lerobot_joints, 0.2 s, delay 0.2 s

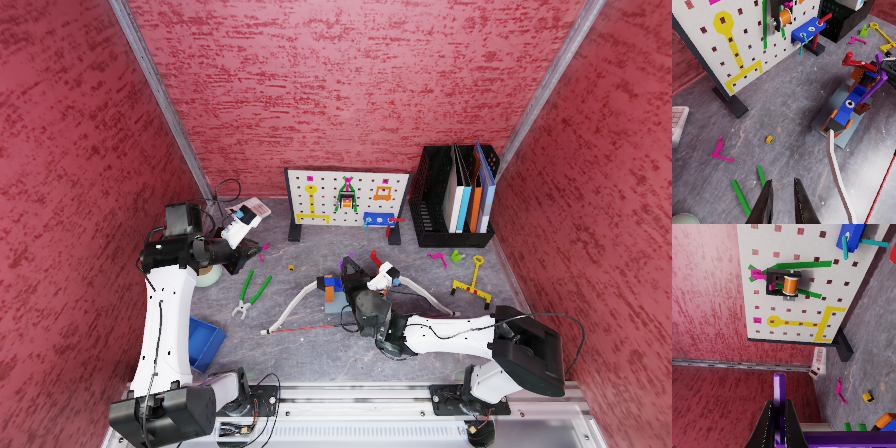R joints 66 91 44 42 51 88, 289 19 228, 97 26 -5, -2 -13 -99, 7. L joints 12 71 80 -66 41 45, 291 254 295, 54 -55 -64, -72 -70 0, 17. Camera -111 64 879, 63 -2 -77, -1 -100 2
{"right_j1.pos": 66.0, "right_j2.pos": 90.7, "right_j3.pos": 43.9, "right_j4.pos": 41.8, "right_j5.pos": 50.9, "right_j6.pos": 87.7, "right_grip.pos": 7, "left_j1.pos": 12.0, "left_j2.pos": 70.9, "left_j3.pos": 79.8, "left_j4.pos": -66.1, "left_j5.pos": 40.7, "left_j6.pos": 45.1, "left_grip.pos": 17}

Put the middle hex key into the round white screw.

{"right_j1.pos": 64.5, "right_j2.pos": 92.1, "right_j3.pos": 39.9, "right_j4.pos": 51.0, "right_j5.pos": 52.0, "right_j6.pos": 88.7, "right_grip.pos": 0, "left_j1.pos": 12.0, "left_j2.pos": 70.9, "left_j3.pos": 79.8, "left_j4.pos": -66.1, "left_j5.pos": 40.7, "left_j6.pos": 45.1, "left_grip.pos": 17}
